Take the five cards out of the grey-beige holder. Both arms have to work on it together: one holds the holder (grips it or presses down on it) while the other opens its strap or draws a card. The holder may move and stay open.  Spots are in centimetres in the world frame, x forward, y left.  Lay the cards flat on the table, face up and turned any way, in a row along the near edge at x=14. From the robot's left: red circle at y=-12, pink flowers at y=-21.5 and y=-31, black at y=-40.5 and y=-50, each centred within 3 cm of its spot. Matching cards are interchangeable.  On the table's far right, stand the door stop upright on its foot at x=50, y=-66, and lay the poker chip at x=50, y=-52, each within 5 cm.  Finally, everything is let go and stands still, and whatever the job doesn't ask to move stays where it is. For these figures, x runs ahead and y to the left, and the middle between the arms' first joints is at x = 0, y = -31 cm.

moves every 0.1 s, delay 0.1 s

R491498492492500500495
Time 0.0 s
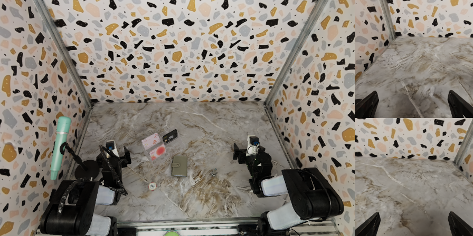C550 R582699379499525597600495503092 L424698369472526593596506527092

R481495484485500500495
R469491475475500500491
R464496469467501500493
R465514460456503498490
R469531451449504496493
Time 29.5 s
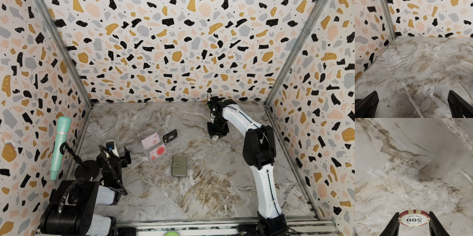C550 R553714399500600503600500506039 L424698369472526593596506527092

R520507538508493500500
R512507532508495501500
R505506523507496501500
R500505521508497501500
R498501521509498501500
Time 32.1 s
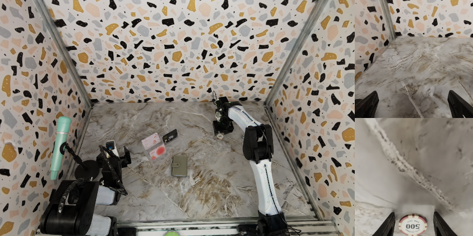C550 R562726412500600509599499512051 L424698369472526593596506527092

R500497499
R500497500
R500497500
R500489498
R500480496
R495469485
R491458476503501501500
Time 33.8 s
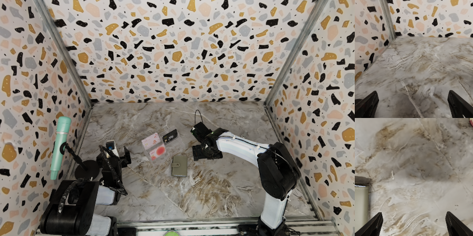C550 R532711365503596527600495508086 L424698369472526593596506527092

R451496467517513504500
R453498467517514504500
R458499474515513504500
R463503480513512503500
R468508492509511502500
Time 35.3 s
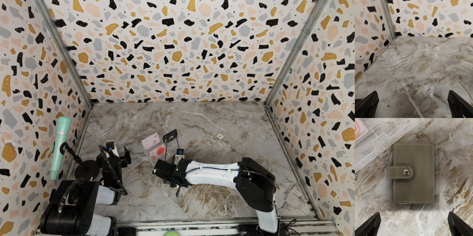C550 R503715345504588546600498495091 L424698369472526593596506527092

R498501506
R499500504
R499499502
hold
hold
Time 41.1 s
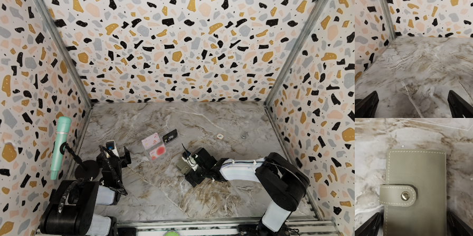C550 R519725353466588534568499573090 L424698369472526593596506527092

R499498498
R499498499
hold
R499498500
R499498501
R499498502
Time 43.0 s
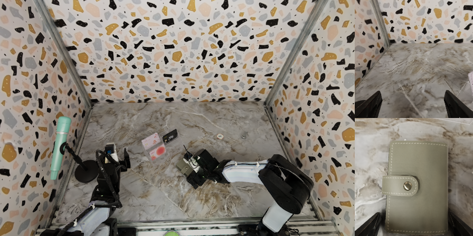C550 R521725350464587534568499574090 L432688360485521597599506514081

R492480507513500514495 L569549454467528507489
R492479508514500516495 L566547459467526509492
R492478508515500516494 L563536467473523508489
R493477508515500517494 L561527475477521507492
R494477508514500516494 L563523485481520505489
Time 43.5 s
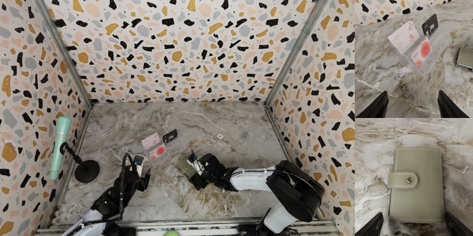C550 R522722349455578543568499574082 L463699344523550583594510467063

R495477507514500516494 L566518492483521503492
R496479507513500515494 L571514502485522500489
R497482506513500515494 L575509509487524497493
R495483507511500512494 L570503516492519495492
R493483508509500510494 L563503519496515494495
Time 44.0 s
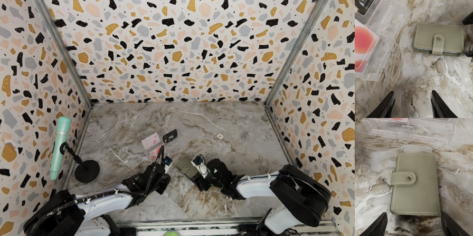C550 R523720349447568550568499573071 L488711343537573557581506441046

R491483509507500508494 L549503518499510495494
R493486507506500507494 L538503519501506496500
R495489505504500506494 L528500518502503497500
R495490505504500505494 L524498518502502497500
R497492504503500504494 L516496512502502497500
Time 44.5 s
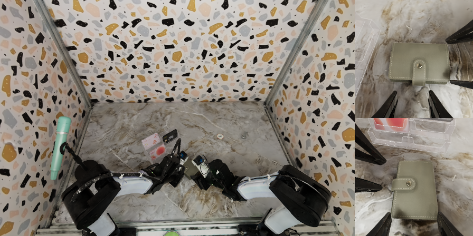C550 R522718350443563553568499573060 L503716350543574551575501434040

R498494503502500503494 L511496507502502498500
R499497501501500502494 L506496503
R500499500500500501494 L505497502
R500500500500500500494 L505497502
R500500500500500500494 L505497502
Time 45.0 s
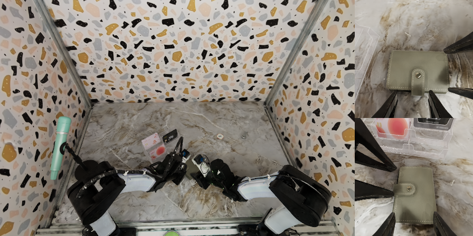C550 R521716351441560555568499574049 L505715352544573552575501434040

R500500500500500500494 L504498502
R500500500500500500494 L503499501
R500501500500500500494
R500501500500500500494
R501501500500500500494
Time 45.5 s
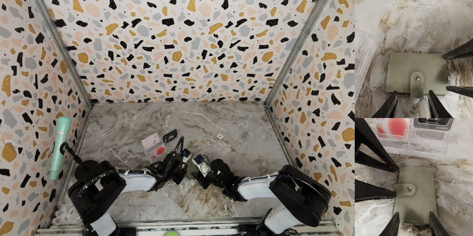C550 R521716351441560555568500574039 L506715353545573552574501433040

R501501500499500500494
R501501499499500499494
R500501499500500499494
R500501499500500499494
R500501499500500499494
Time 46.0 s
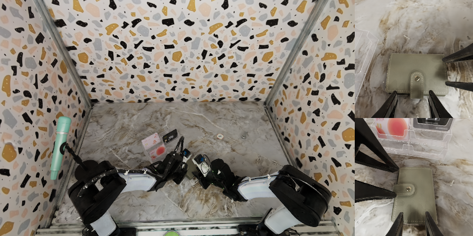C550 R521716351441559555568500573028 L506715353545573552574501433040

R500501499500500499494
R500501500500500499494
R501501500500500499494
R501501500500500500494
R500500500500500500494
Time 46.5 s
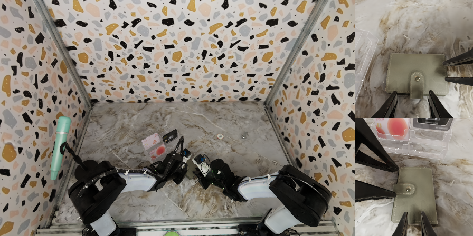C550 R521716351441560555568500573017 L506715353545573552574501433040

R500500500500500500494
R500500500500500500495
R500500500500500500495
R500500500500500500495
R500500500500500500495
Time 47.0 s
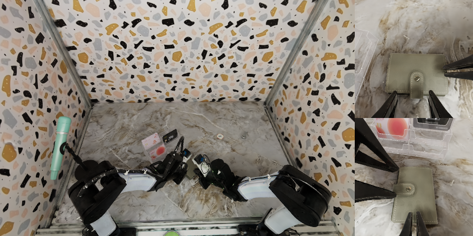C550 R521716351441560555568500573003 L506715353545573552574501433040

hold
hold
hold
R499504498502502502500 L508503504500502500500
R497508496504504504500 L516507508500504500500
R495511495504504504500 L516510508500504499500
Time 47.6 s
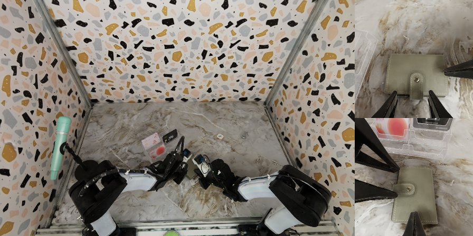C550 R521717350441559555568500573000 L507715354546573551574501433040

R493510497503504503500 L511512505500503499500
R494504503504503504500 L504510502501502499494
R498508502502502503500 L503508501501502499494
R502512499 L501506500501501499494
R505515496 L499506498
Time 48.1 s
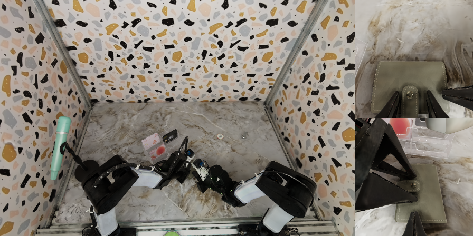C550 R519720349440554558569499572000 L511719356547572550572501431034

R505515495 L497506497
R505515495497502497500 L496507496
R506516495496501496500 L495507496499501501494
R506516495496501496500 L495508495499501502494
R506516495496501496500 L495508494498501502488
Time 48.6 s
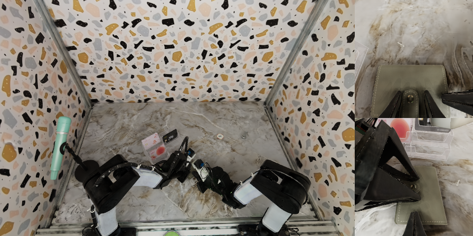C550 R519720350439551560570500572000 L512719357548571551572501431028

R506516495496501496500 L496508493498501501488
R506515495496501496500 L497508492497502501488
R506515495496501495500 L498507492497502501489
R506515495496501495500 L498507492497502502494
R506515495496500495500 L498507492496502502494
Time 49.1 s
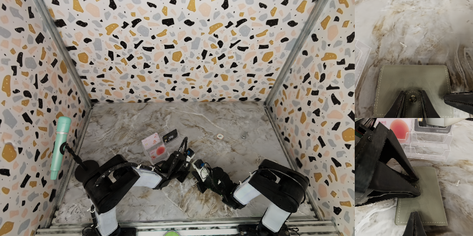C550 R519720350438550561570500571000 L511719357548570553573502431021

R506515495495500495500 L498507493496502502494
R506515495495500495500 L498507493496502502504
R506515495495500495500 L498507493496502502500
R506515495495500495500 L498507493497501502500
R506513495496500495500 L498507493497501502500
R506513495496500495500 L498507493497501502500
R506513495496500495500 L498506494497501501500
R506513495496500495500 L499505494497501501500
R506513495496500495500 L499505494497501501500
R506513495496500495500 L499505494497501501500
R506513495496500495500 L499505495497501501500
R506513495496500495500 L499505495497501501500
R506513495496500496500 L499505494497501501500
R505512495496500496500 L499505494497501501500
R505512495496500496500 L499505495
R505512495496500496500 L499505495
R506512495496500496500 L499505495
R506512496496500496500 L499497495
R505512495496500496500 L499490495
R505512495496500496500 L499487494
R506512496496500495500 L499484495
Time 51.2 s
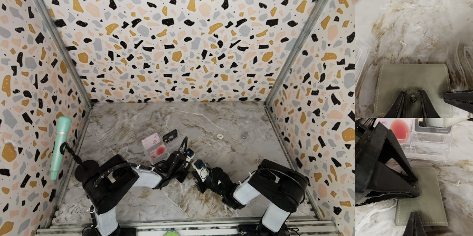C550 R518720349438550561570500571000 L510719357547572552573502431021

R507512497496501495500 L501485497
R508513498496502495500 L504485500
R510513500497503495500 L505484502502501497500
R510512500497503495500 L505484502502501497500
R510512500497503495500 L506484502503501497500
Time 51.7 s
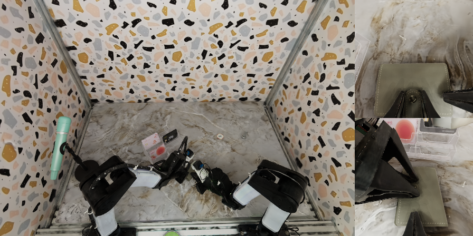C550 R517720348436550559568501573000 L509719355545574549573501431021

R510512500497503495500 L506484502503501497500
R510512500497503495500 L505485502503501497500
R510512500497503495500 L505484502503501497500
R510513500497503495500 L505484502503501497500
R510512501497503495500 L506484502503501497500
R510512500497503495500 L506484502503501497500
R510513500497503495500 L506484502503501497500
R510513500497503495500 L505484502503501497500
R510512500497503495500 L506484502503501497500
R510512500497503495500 L505485502503501497500
R510513500497503495500 L505485502503501497500
R510513500497503495500 L506484502503501497500
R510513500497503495500 L506484502503501497500
R510513500497503495500 L506485502503501497500
R510513500497503495500 L506484502503501497500
R510513500497503495500 L506484502503501497500
R510512500497503495500 L506484502503501497500
R510512500497503495500 L506484502503501497500
R510512500497503495500 L506484502503501497500
R510513500497503495500 L506485502503501497500
R510513500497503495500 L506484502503501497500
R510512500497503495500 L506485502503501497500
R510512500497503495500 L506484502503501497500
R510513501497503495500 L506484502503501497500
R510513500497503495500 L506484502503501497500
R510512500497503495500 L506485502503501497500
R510512500497503495500 L506484502503501497500
R510512500497503495500 L506484502503501497500
R510513500497503495500 L506485502503501497500
R510512501497503495500 L506485502503501497500
R510513500497503495500 L506484502503501497500
R510513500497503495500 L506484502503501497500
R510512501497503495500 L506484502503501497500
R510512500497503495500 L506484502503501497500
R510513500497503495500 L506484502503501497500
R510513500497503495500 L506484502503501497500
R510513500497503495500 L506484502503501497500
R510512501497503495500 L506485502503501497500
R510512500497503495500 L506484502503501497500
R510512501497503495500 L506484502503501497500
R510513500497503495500 L506484502503501497500
R510513500497503495500 L506484502503501497500
R510512500497503495500 L506484502503501497500
R510512501497503495500 L506484502503501497500
R510512500497503495500 L506484502503501497500
R510512500497503495500 L506484502503501497500
R511513500497503495500 L506485502503501497500
R510513500497503495500 L506484502503501497500
R510512501497503495500 L506484502503501497500
R510512501497503495500 L506484502503501497500
R511513500497503495500 L506484502503501497500
R510513500497503495500 L506484502503501497500
R510513501497503495500 L506484502503502497500
R510513500497503495500 L506485502503501497500
R510512501497503495500 L506484502503501497500
R511512501497503495500 L506484502503502497500
R510512500497503495500 L506484502503502497500
R510513500497503495500 L506484502503501497500
R511513501497503495500 L506484502503501497500
R510513500497503495500 L506484502503501497500
R510512500497503495500 L506484502503501497500
R510512501497503495500 L506484502503502497500
R510513501497503495500 L506485502503501497500
R511513500497503495500 L506484502503501497500
R511512500497503495500 L506484502503501497500
R510512501497503495500 L506484502503501497500
R510513500497503495500 L506485502503501497500
R510512500497503495500 L506484502503501497500
R511512501497503495500 L506484502503502497500
R511512500497503495500 L506484502503502497500
R510513501497503495500 L506484502503501497500
R510513500497503495500 L506485502503501497500
R510512500497503495500 L506484502503502497500
R511513501497503495500 L506484503503501497500
R511513500497503495500 L506484502503501497500
R510513500497503495500 L506484503503502497500
R511513501497503495500 L506484502503502497500
R511513501497503495500 L506484502503501497500
R509514499497503495500 L506483502503501497500
R508516498497503495500 L505481502503502497500
R508516499497503495500 L505481502503502497500
R509516499497503494500 L506481502503502497500
R510516499496503494500 L507481503504502496500
R511516500496503494500 L508481503504502496500
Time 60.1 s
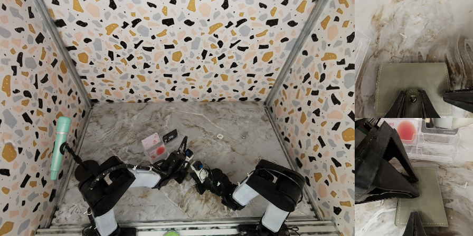C550 R516720348435549559568501573000 L508719355544575549573501432021

R511516500496503494500 L508481503504502496500
R511516500496503494500 L508481503504502496500
R511516500496503494500 L508481503504502496500
R511516499496503494500 L508481503504502496500
R511516500496503494500 L508481503504502496500
R511516500496503494500 L508481503504502496500
R511516500496503494500 L508481503504502496500
R511516500496503493500 L508481503504502496500
R511516500496503494500 L508481503504502496500
R500500500500500500500 L500500500500500500500
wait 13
R503505500497502496500 L500499500500500500490
R505510500495504491500
R506513500495504492500 L500496500504501496490
R507515499496504493500 L500493499507502493490
R508515499496503495500 L501491500510502490490
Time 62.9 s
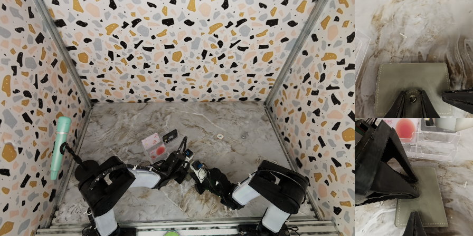C550 R516720348438551559569500572000 L508719355545574550573501432021

R508514499497503495500 L501488500510502490490
R509514500497503495500 L502486501512502489490
R509514500497502494500 L502485501513502488490
R510514500496503494500 L503484502514502486490
R511515501496503494500 L505484503515501485490
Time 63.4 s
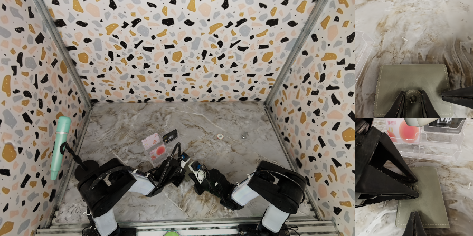C550 R515720347436550558568501574000 L507719354553563557573501431021

R513516502496504493500 L506486503512501488490
R514516503496505493500 L507486504509501491490
R515516503496505493500 L507487505506501494490
R515516503496505493500 L507487505506501495490
R515517503496505492500 L507487505505501495490
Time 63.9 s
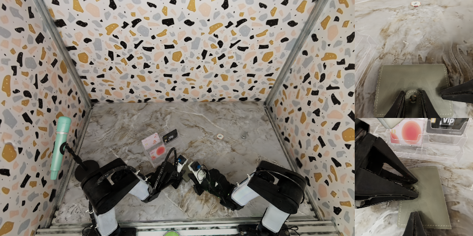C550 R514719347435550557567502574000 L506719353557556561573501431021

R515517503496505492500 L507487505505501495490
R515517503496505493500 L507488505505501495490
R515517503496505493500 L507488505505501495490
R515516503496505493500 L507488505505501496490
R515517503496505493500 L507488505504501496490
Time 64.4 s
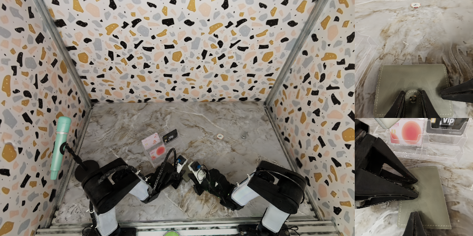C550 R514719347435550557567502574000 L506719353557555561573501431021

R515517503496505493500 L507488505504501497490
R515517503496505493500 L506488504504501497490
R515517503496505493500 L506488504504501497490
R515517503496505493500 L506489504504501497490
R515517503496505493500 L506489504503501497490
R515517503496505492500 L506489504503500497490
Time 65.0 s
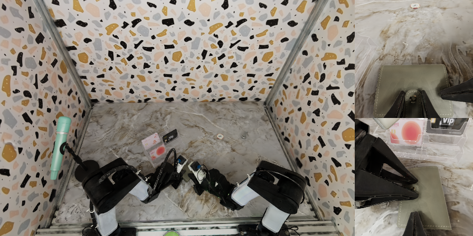C550 R514719347435550557567502574000 L506719353558554561572501431021

R515517503496505492500 L506489504503500496490
R515517503496505493500 L505490504503500496490
R515517503496505493500 L505490504503500496490
R515517503496505492500 L505490504503500497490
R515517503496505492500 L505490504502500496490
R515517503496505492500 L505490504502500497490
R515517503496505492500 L505490504502500497490
R515517503496505492500 L505491504502500497490
R515517503496505492500 L505491504502500497490
R515517503496505492500 L504491504502500497490
R515517503496505492500 L504491504502500497490
R515517503496505492500 L504491504502500497490
R515517503496505493500 L504491504502500497490
R515517503496505492500 L504491504502500497490
R515517503496505492500 L504491504502500497490
R515517503496505492500 L504491504502500497490
R515517503496505492500 L504491504502500497490
R500500500500500500500 L500500500500500500490
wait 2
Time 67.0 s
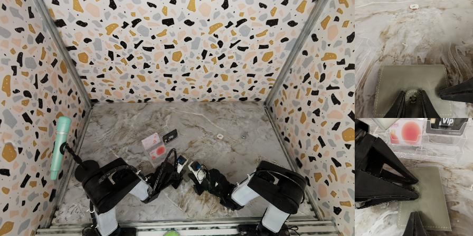C550 R514719347435550558567502574000 L507718353558554561571502430021

hold
R502501501
R502501501
R501501501
R501501500
R501501500
R502501501
R502501501
R502501501
R502502501
R502502501
R504504502497503495500 L500503501494498503490
R505507503495505491500 L501505503490497506490
R508510504495505492500 L502506504486497510490
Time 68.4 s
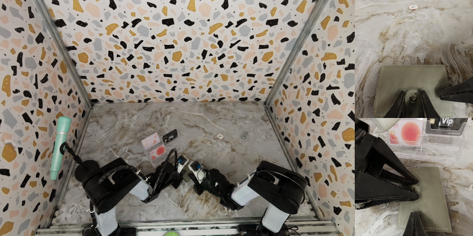C550 R514719347436551558568501573000 L507718353558555560571503429021

R508512504496503494500 L500508503484497513490
R507514501497501496500 L496505500486496512490
R504515499497499498500 L492502498489496509490
R504515499497499498500 L490496497492496506490
R505517499496499497500 L488493495494496504490
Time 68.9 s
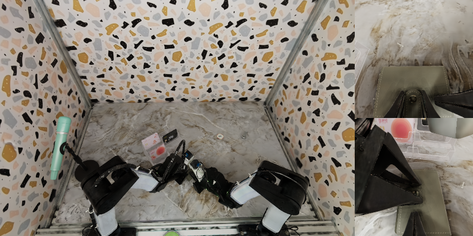C550 R515720349441552561572499570000 L511719356553567553570502428021

R507526501496499496500 L485483492495496503490
R508535502495499495500 L483474490496496503490
R509535501495499494500 L485476491497496502490
R513536498493500491500 L489480492497497501490
R518539494491501487500 L493486494498498500490
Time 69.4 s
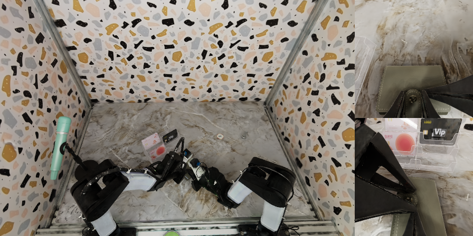C550 R512718352435542563570502571000 L507715354549570552571502430021

R520543491489501485500 L494490494
R520544490488500484500 L495491494
R521544490488501484500 L495491495
R521544490488500484500 L495491495
R520544490488501484500 L495491494
R520545490488501484500 L495491494
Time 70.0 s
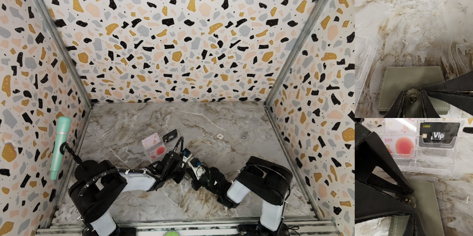C550 R511717353434541563570502571000 L507714354549570552572501430021

R521545490488501484500 L495491495
R521544490488501484500 L495491495
R521544490488501483500 L495491495
R521545490488501483500 L495491494
R521544490488501483500 L495491495
R521545490488501483500 L495491495
R500500500500500500500 L500500500500500500490
hold
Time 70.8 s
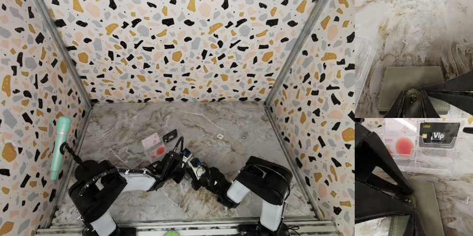C550 R511717353434540563570502572000 L507714354549570552572501430021

hold
R501503500 L498502498
R501504499 L498503498
R501504499 L497503498
R501504499 L497503498
R501504500 L498503498
R501504500 L498503498
R501504500 L498503498
R501504499 L498503498
R501503499 L498503498
R501503499 L498503498
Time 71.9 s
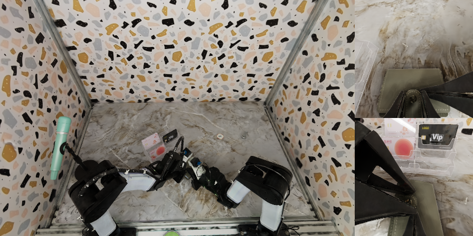C550 R512717353434540564570502571000 L508713355550568553571502430021

R501504500 L498503498
R501504500 L498502498
R501503500 L498502498
R501503499 L498502499
R501503500 L498502499
